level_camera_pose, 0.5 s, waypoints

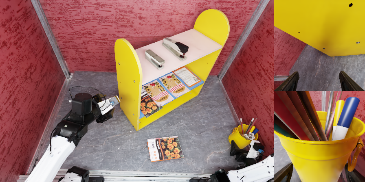R 581 828 329, 12 16 98, 99 0 -12, 88. L -124 613 433, 41 47 79, 51 60 -62, 67. Camera 871, 1 77 64, 100 -2 0
R645707332512516598599500488088 L469653358541547579551560438067

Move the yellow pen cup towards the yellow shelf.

R645708334511516598599502489088 L469653358541546579551560438068
